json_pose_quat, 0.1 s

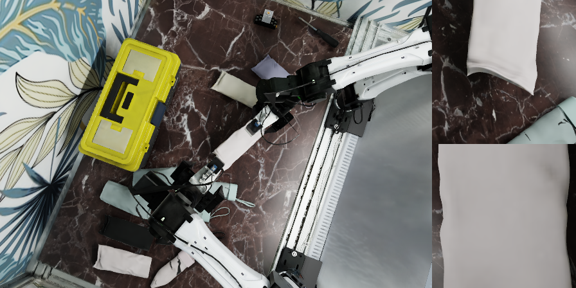R 241 -120 80, 24 46 -86, 88 -48 -1, 52. L 338 86 150, -19 -51 -84, -93 36 -1, 93. Camera 312 72 909, 4 -11 -99, -94 -35 0
{"right": {"position": [0.241, -0.120, 0.080], "rotation": [0.141, -0.829, -0.491, -0.227], "gripper": 0.052}, "left": {"position": [0.338, 0.086, 0.150], "rotation": [0.233, 0.541, -0.791, 0.165], "gripper": 0.093}}

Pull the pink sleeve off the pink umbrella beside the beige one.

{"right": {"position": [0.248, -0.108, 0.093], "rotation": [0.161, -0.802, -0.524, -0.239], "gripper": 0.012}, "left": {"position": [0.336, 0.085, 0.136], "rotation": [0.267, 0.531, -0.786, 0.172], "gripper": 0.094}}
